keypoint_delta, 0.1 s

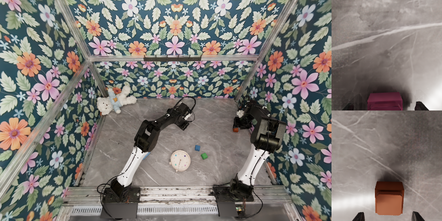R 518 837 531, 0 99 13, 99 2 -17, 47. L 124 864 570, 31 91 28, 69 -1 -72, 62. Camera 886, 0 77 64, 100 0 0

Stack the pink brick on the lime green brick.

R500501501507500502497499502 L499506499494501507497500498
